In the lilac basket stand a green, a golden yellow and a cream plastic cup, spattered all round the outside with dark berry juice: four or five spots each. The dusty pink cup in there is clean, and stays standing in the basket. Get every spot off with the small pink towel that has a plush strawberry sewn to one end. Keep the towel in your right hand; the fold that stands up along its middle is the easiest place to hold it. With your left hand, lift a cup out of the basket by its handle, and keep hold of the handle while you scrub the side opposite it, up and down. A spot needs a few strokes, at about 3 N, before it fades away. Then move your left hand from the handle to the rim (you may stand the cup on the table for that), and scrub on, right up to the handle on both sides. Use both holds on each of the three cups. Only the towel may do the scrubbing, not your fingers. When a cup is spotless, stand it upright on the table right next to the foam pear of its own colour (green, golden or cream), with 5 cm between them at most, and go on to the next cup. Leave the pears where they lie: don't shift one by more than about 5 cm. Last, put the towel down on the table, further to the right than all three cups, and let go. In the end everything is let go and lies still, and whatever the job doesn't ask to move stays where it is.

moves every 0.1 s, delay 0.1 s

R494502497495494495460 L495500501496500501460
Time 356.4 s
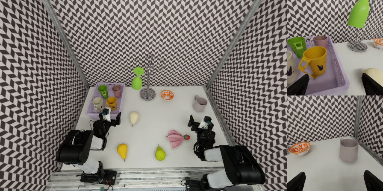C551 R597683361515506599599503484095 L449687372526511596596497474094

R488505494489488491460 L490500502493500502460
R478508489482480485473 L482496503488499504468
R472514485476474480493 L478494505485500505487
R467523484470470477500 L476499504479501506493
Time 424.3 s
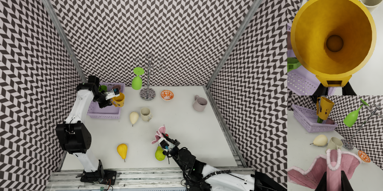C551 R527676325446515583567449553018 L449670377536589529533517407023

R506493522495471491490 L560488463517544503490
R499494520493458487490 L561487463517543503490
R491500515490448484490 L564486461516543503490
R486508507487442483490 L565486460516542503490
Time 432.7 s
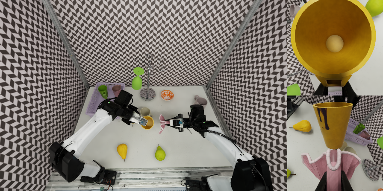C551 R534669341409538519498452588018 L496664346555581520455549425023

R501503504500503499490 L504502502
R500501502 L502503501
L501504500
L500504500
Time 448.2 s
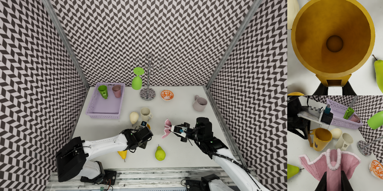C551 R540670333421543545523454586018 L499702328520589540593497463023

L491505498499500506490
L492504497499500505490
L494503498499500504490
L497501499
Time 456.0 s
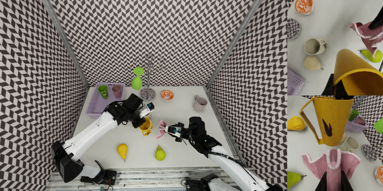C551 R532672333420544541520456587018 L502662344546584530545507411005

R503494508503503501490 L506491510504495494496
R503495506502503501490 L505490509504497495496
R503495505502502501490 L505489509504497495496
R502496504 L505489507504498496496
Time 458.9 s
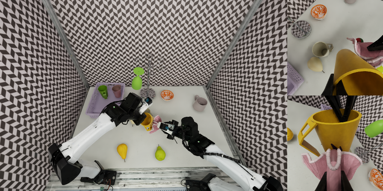C551 R523667337423539551530452582018 L502657348547578541560506420005

R502526508 L529500480493512489496
R503528507 L530499479493512488496
R501512496499500497490 L517504486494508493496
R500496486497501496490 L505509492496503499496
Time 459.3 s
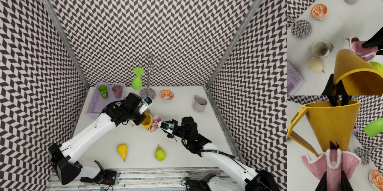C551 R524670340422536551531451582018 L502657348547578541560506420005

R497484482497502496490 L507508492496504498496
R493474480498500497490 L508507492496504498496
R491482488499499499490 L513505489496506496496
R492495495500498500490 L520502486495508493496
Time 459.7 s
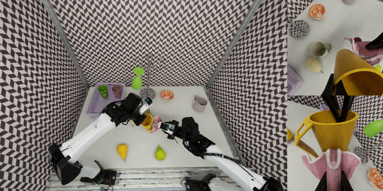C551 R523665337424539552531451582018 L503657347549578539559504419005

R494506500 L521501486495509492496
R495510503 L523500485495509492496
R497515505 L524500484495509491496
R499520506 L525500483495510491496
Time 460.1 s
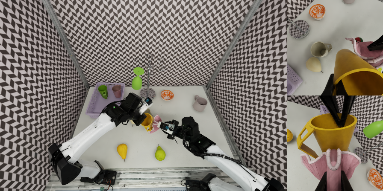C551 R523665337424539552531451582018 L502657347548578540559504420005

R501524507 L527499482494511490496
R502528507 L528499481494511489496
R504532507 L529499480493512489496
R505534507499499497490 L530498479493512488496
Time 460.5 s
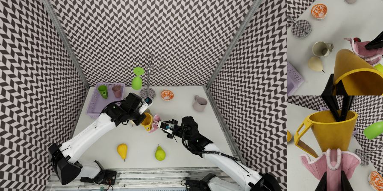C551 R523668339422536551531451582018 L502657348547578541560506420005

R504516496498500496490 L518503485494508493496
R501497486497501495490 L505508492496503499496
R497484481497502496490 L507508492496504498496
R492474480498500497490 L507507492496504498496
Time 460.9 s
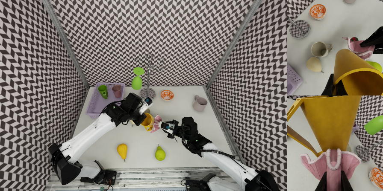C551 R524670340424538552531452582018 L503657347548578540559504419005

R491483488499499499490 L513504490496506496496
R492496495500498500490 L520502486495508493496
R494505500 L521501486495509492496
R495509502 L523500485495509491496
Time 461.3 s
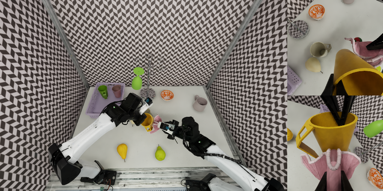C551 R523665337424539552531451582018 L503657347549578539559504419005

R497515505 L524500484495509491496
R499520506 L525500484495510491496
R501525507 L526499482494511490496
R503529507 L528498481494511489496
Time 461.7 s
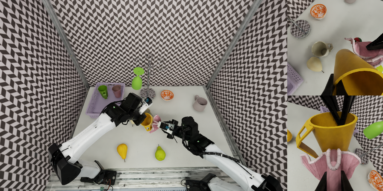C551 R522666338422536551531451582018 L502657348547578541560505420005

R504533507 L529498480493512488496
R505533506499499497490 L530498479493513488496
R511517494498500496490 L516504486495508494496
R517502481496502495490 L502509494496502500496
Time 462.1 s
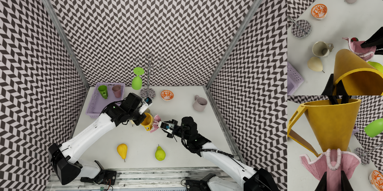C551 R524671341422536551531451582018 L502658348547578541560505420005

R520499475497504496490 L500511492492493496496
R521499473500506498490 L496512493489482494496
R516510478499507499490 L495514491487474491496
R511519483498508499490 L495513491486470489496
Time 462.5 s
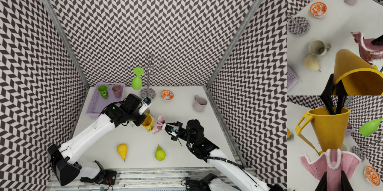C551 R529666335424534556534448578018 L502658346548578540566497425005

R506517490497506499490 L496512495489477492496
R502512493498503499490 L497510500493485495496
R501506497 L499509502496492498496
R500506496 L500510501498495500496
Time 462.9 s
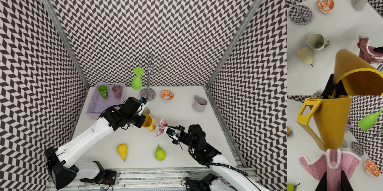C551 R532669333428535559539449577018 L501659344548577542578485439005

R500506496 L499511500498497501496
R499506496 L499511500
R499505496 L500509500
R499503497 L501505500
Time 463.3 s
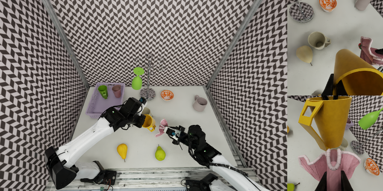C551 R532670333428536560539450577018 L500660344546578542580484442005

L501503500
L501503500
L500503500
hold
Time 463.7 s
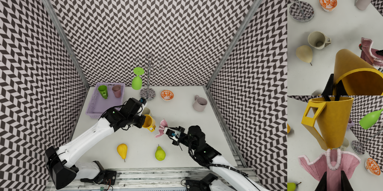C551 R532671332428536559539450577018 L501661344546578542580484443005

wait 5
R500501492503504504490 L499503497495488495496
R501502483507508508490 L497505493489475490496
R500500482507511508490 L496506490485464486496
R499492490507513508490 L495500489484457482496
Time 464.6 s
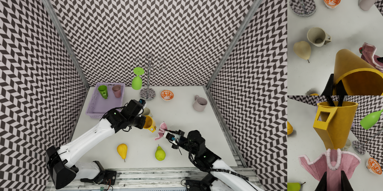C551 R531673327428533561541449576018 L501664343544579542586478453005

R497486501506516508490 L495495490484454480496
R497490504505517508490 L495494491484451480496
R492493511504517507490 L496495492483451480496
R486493519504518507490 L496497491482450481496
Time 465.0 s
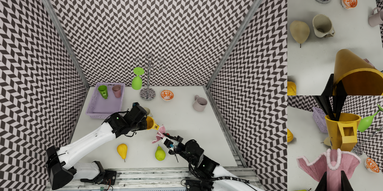C551 R527671323431524568551448569018 L501665338539580546591458495005

R488490519505518507490 L496498491482450482496
R491485514505518507490 L497497491481450483496
R494473516507514509490 L496496496487462488496
R493468522507511510490 L493495500492475493496
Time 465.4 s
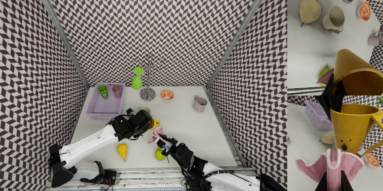C551 R522676324440525576558448563018 L503666334533581548574446540005

R492471525506507509490 L500499491492491496496
R490471523506504509490 L510501481490503496496
R494476519506503509490 L512502479491507497496
R497479519507502509490 L514502477490509497496
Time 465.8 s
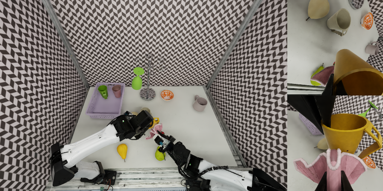C551 R519673328443520579563449558018 L502667334530582549565445553005

R500483520507502508490 L516502475489511496496
R502488520506502508490 L518502473488512496496
R505493520506502507490 L519502470487513495496
R506497520506503506490 L520502468487514495496
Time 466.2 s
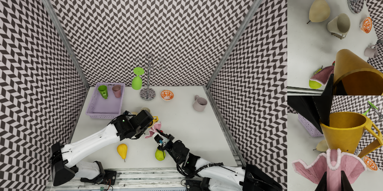C551 R519674331441517579564450558018 L501667336527581551563445554005

R508500521505503504490 L521502466486515494496
R510503522505504503490 L522502465486516494496
R510496510502505499490 L511497477491510496496
R509489497499507495490 L499494489497503500496
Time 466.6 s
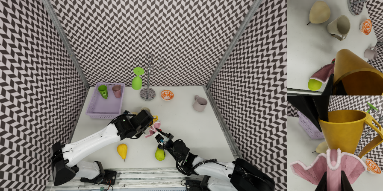C551 R519676333438512578565452559018 L501667337526581552563444555005

R506477491498507496490 L501494487496504499496
R501468491500507497490 L501495487496505500496
R497472502501505500490 L505498482493508499496
R496482510502504502490 L511500476491511498496
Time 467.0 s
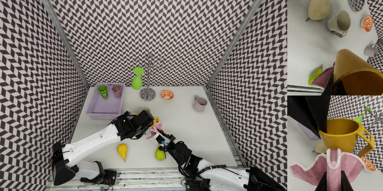C551 R520670329441514580565450557018 L502667335529582550563444554005

R498491514502503503490 L513501474490512497496
R499493516503502504490 L515501471489514497496
R501498517503502503490 L516501470489514496496
R504503519503502503490 L518501469488515495496
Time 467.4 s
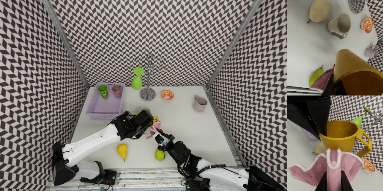C551 R519670330441513580566450557018 L501667336527582551563445555005

R507508520502503502490 L520501467487516494496
R509512520502503501490 L522501465487517494496
R508513519502502500490 L523501464486517494496
R509515519502503499490 L524501463486518493496
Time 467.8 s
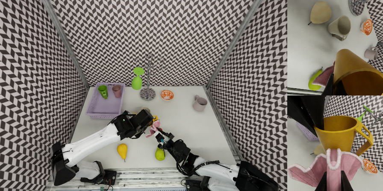C551 R519672333440510579567452557018 L501667337526581552562445556005

R509508507498505495490 L513497476492511496496
R509500495495506492490 L502492488497505499496
R506490490495506492490 L504493486497506498496
R501480490496506494490 L503493486497506499496
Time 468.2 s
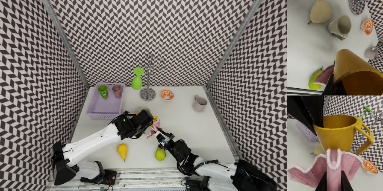C551 R520673332440511579566451557018 L502667336527582551563445555005

R496482501499504498490 L507496482494509498496
R495486509500503500490 L512498475492512497496
R497493513502502502490 L514498474491513496496
R498496515502501502490 L516499472490514496496
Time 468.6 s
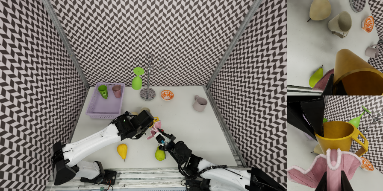C551 R520669330443513581567450556018 L502668335527582550563446555005

R499501516502501502490 L517499470489514495496
R502506518 L520498469489515494496
R505511518 L522499467488516494496
R507515518 L523499465487517493496
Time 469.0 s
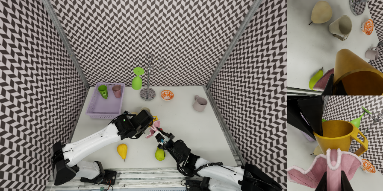C551 R519671332441511580567451556018 L500668336525582551563446556005

R507516518 L525499464487518493496
R509521519501503498490 L525499462487519492496
R516518503497505494490 L513494477493511495496
R523517486493507490490 L501490491499504498496
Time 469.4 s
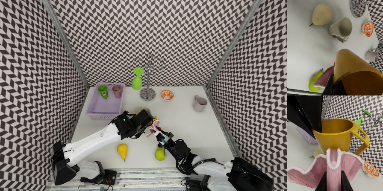C551 R518672334438506578568453557018 L500668337524582552562446557005

R528513477492506488490 L501490491500508500496
R528506475494505490490 L495490495503510503496
R518510485494503491490 L493490498503508503496
R510518494494503491490 L493490498502506502496
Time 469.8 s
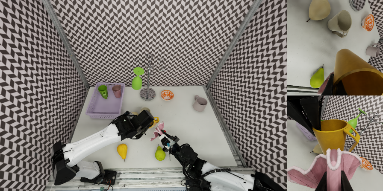C551 R526669327441508580568452555018 L502667335528582549566446553005

R505523501494503491490 L494492498501503501496
R503519502495502493490 L494493498
R503511501497501496490 L494493499
R502508501498501497490 L493493499
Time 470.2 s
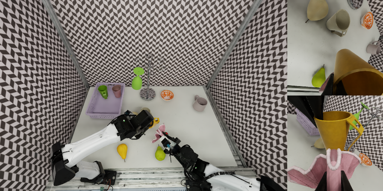C551 R527673326442515580566450556018 L502667335529582549568446550005

R502505501 L494493498
R502504501 L495494499
R501502501 L497496500
L499498501
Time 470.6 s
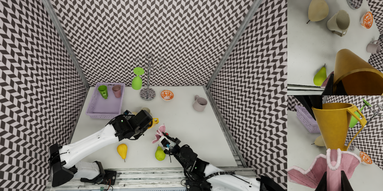C551 R527674326443517580565449557018 L501666334529582549569446549005

L501498501
hold
hold
hold
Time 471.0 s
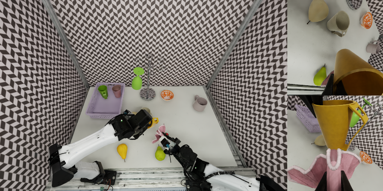C551 R527675326443517581565449557018 L501665334529582549569446549005

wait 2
L485510499496499504496
L470518497492498508496
L448530494486496514496
L434541489481496519496
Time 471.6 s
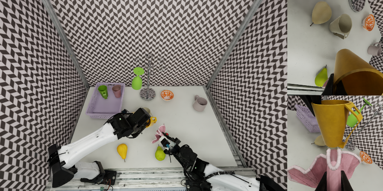C551 R527675326443517581565449557018 L496666335526584547568449553005

L426549485477497522496
L425551482475498523496
L434553480477500521496
L443554480479501518496
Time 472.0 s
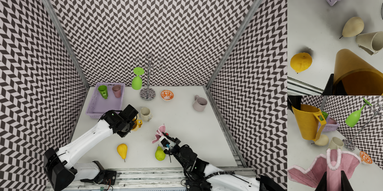C551 R527675326443517581565449557018 L475678335506595531570473567005

L463550482484503513496
L479545486489503508496
L492535492494503504496
L498528495496502502496
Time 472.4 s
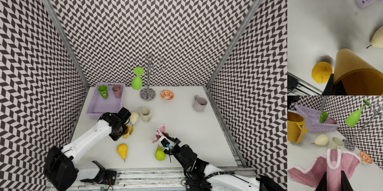C551 R527675326443517581565449557018 L463691331495598518571491570005

L499523496497502502496
L498522495497501502496
L497519493496501503496
L496516493496501503496
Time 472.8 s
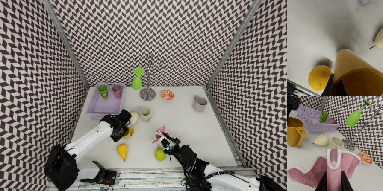C551 R527675326443517581565449557018 L463695332496598519572490568005

L496512493496501503496
L495512492495501503496
L495512491495500503496
L495512490495500503496
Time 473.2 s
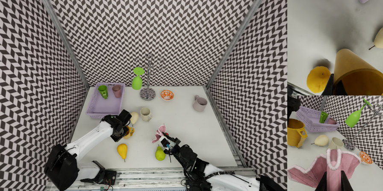C551 R527675326443517581565449557018 L464696333496598519573489568005

L495510491495500503496
L497506494497500502496
L498502497
L499501497
